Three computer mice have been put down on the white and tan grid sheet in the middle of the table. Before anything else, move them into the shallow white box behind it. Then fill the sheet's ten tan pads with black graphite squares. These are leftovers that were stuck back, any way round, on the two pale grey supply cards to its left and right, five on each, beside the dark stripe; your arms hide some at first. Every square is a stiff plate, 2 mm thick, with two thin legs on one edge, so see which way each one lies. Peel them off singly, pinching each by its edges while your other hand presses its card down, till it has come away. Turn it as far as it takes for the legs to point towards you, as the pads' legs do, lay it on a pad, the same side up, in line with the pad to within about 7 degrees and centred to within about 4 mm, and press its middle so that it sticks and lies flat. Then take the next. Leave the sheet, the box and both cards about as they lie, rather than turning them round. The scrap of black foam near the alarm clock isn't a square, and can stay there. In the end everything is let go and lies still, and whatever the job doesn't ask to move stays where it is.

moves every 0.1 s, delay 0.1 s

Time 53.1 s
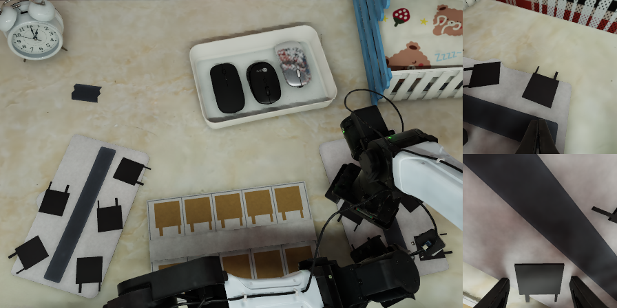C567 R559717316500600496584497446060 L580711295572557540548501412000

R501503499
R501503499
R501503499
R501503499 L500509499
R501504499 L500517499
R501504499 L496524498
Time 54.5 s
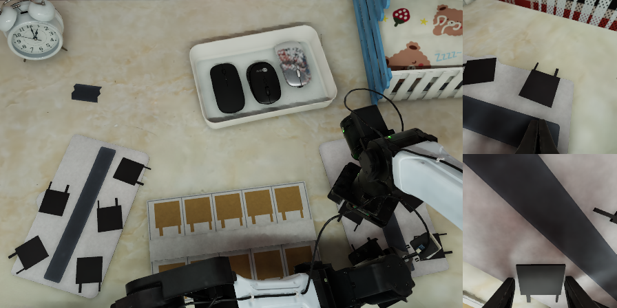C567 R559716316500600496584498446046 L581715295574554540548500412000

R501504497499501499494 L491517497499500505500
R501504497499501499494 L492517497499500506500
R501504497499501500494 L492516498499499506500
R501504497499501500504 L492516498499499506500
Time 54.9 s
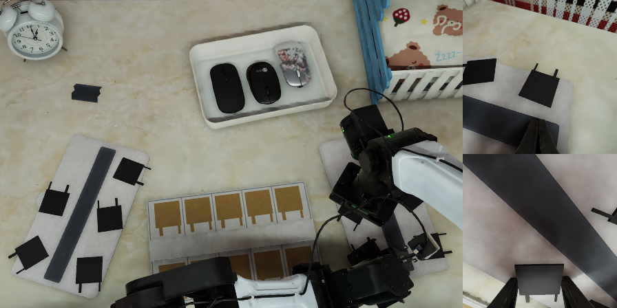C567 R559716316501600496584497445043 L580715295575552541548499412000

R501504497 L492516499499499506500
R500501499501501500500 L492515500499499506500
R500497501502501500500 L492515500499499505500
R500493502504501501500 L492514499499499505500
R499489504505501502500 L493514499499499505500
R499485505507501502500 L493514499499499505500
R498481507509500503500 L493514500499499505500
R498475507508500503500 L493513500499500505500
R497471508508500502500 L493514499499500505500
R498466507506500502500 L499503500499500503500
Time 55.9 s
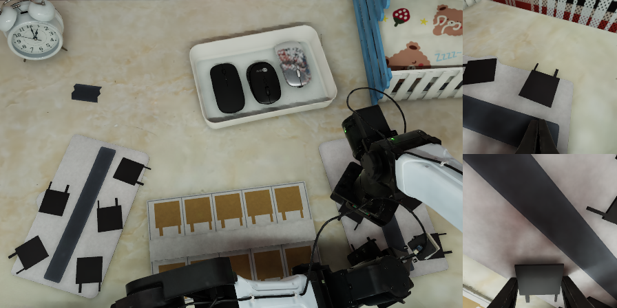C567 R559715316500600498584499445043 L580715295575552541548500412000

R497462508506500502500 L505492501500500501500
R493466508506499502500 L505486502
R490474506506498502500 L505479501
R485481504504496502500 L496466498499500501500
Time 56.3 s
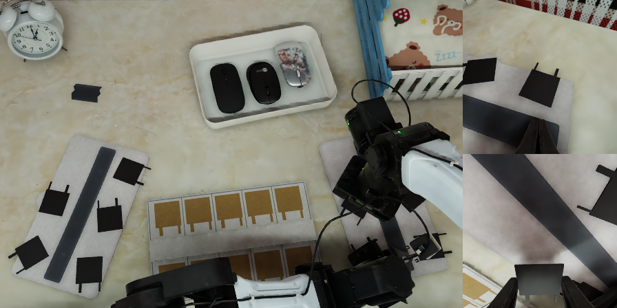C567 R559709317500600499584499445043 L580715295573554541549501413000

R480483505504494502500 L487453495499500502500
R474484507505492502500 L475444492
R470486507504491502500 L470434491500500496500
R469489506503491502500 L466428489502500490500
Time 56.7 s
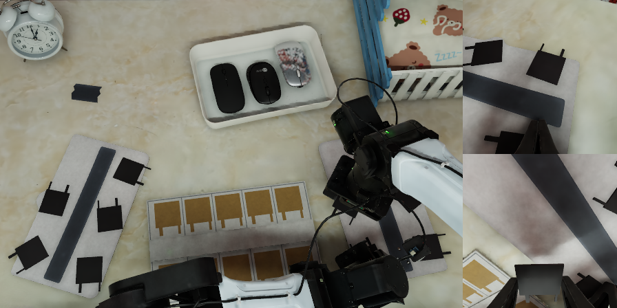C567 R554707317501600500587499451043 L570716293565565540548505413000

R469490506503491502500 L465422488503500485500
R469489506503491502500 L467419487504500480500
R468489506503491502500 L474415487504500476500
R468488506503490502500 L481411490504499473514
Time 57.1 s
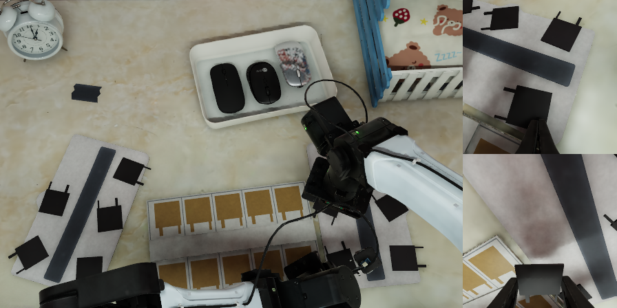C567 R545708317501600499592499461043 L546715287555575538547509412000

R468488505503490502500 L486409495503498472506
R468488505503490502500 L484413504501495474507
R468489504502490502500 L480420512498492477500
R469489504502490502500 L473429518495490480513
